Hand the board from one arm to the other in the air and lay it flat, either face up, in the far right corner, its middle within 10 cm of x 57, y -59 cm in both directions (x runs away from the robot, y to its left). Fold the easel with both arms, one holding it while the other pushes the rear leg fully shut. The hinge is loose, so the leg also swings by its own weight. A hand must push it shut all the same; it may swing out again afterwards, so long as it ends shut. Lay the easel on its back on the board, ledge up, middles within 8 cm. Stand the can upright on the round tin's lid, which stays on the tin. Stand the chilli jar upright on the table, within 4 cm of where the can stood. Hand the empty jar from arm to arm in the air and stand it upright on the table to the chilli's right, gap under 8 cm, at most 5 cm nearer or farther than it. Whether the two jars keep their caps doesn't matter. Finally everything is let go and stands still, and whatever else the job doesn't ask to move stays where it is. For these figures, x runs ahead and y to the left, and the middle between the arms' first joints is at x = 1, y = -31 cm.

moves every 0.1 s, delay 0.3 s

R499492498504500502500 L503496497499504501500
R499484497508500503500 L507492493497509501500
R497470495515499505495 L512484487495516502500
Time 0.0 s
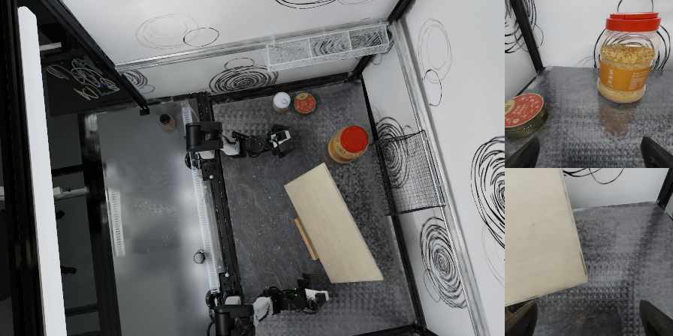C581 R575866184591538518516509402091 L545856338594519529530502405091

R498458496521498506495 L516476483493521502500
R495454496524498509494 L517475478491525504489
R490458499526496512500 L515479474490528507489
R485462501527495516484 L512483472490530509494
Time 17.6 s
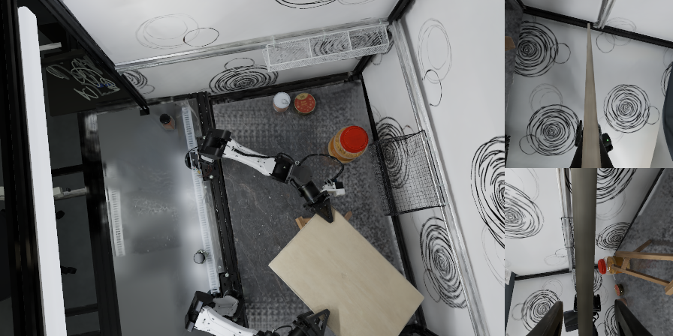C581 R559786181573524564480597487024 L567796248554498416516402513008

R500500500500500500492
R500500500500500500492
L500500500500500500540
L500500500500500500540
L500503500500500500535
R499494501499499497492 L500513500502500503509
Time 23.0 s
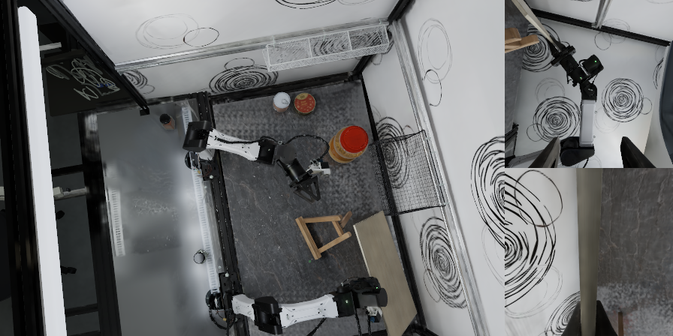C581 R618837194567573514429569483008 L555796266554497416516402513055

R500500486503506478493
R498498487504506478493
R497496487504506478493
R495494488504506478493
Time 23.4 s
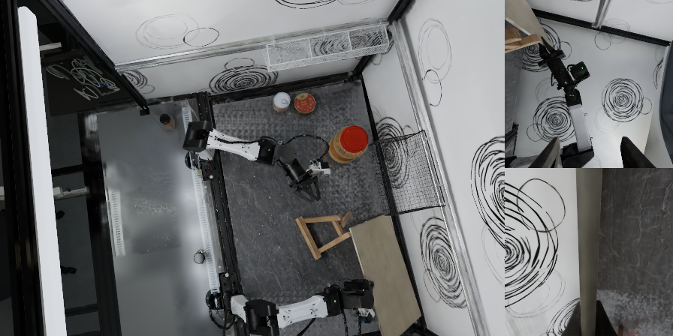C581 R615845191577562515440578486008 L555796266554497416516402513055

R494493488504506478493
R493495488503506478493
R492497488503506479493
R493500488503506482493
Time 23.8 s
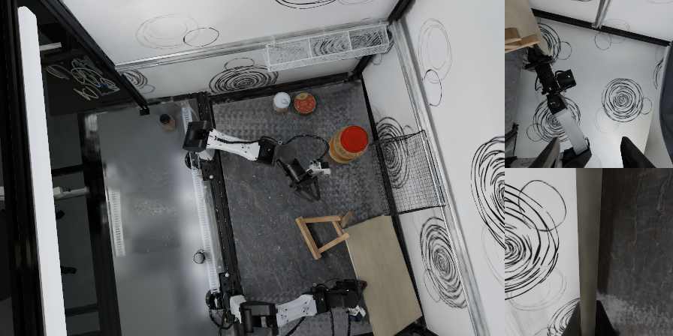C581 R610852190584551517450586489008 L555796266554497416516402513055

R494503488503506485493
R497508488503506489493
R499514488502506492493
R499522488501506496509
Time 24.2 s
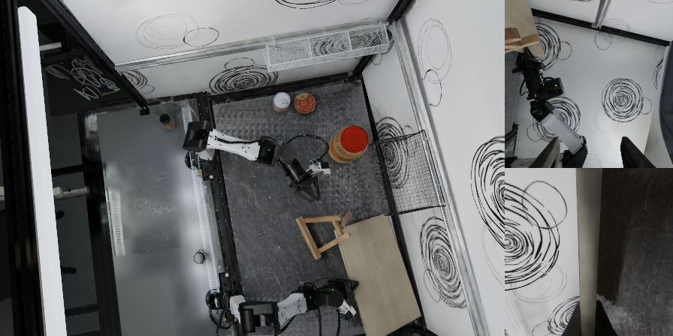C581 R605858189589541518460591490008 L555796266554497416516402513055

R497529488500506501500
R494535488499506505514
R492539488499506509512
R490543487498506512506
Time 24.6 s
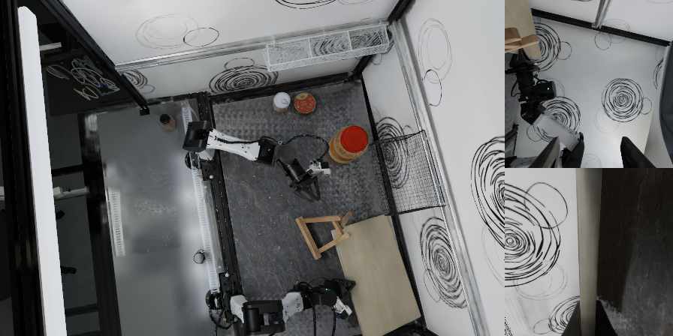C581 R604862189592536518465593492008 L555796266554497416516402513055

R490540487498506512500
R489539487498506512512
R489540487498506512512
R488542487497506513507
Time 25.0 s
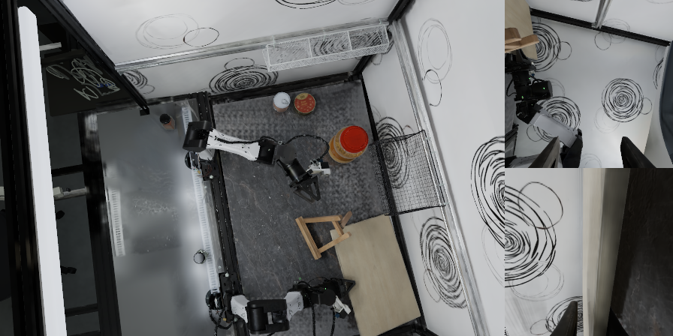C581 R604866189591537518464593491020 L555796266554497416516402513055

R487543487497506513500
R487542487497506513500
R487542487497506514500
R486542487497506514500
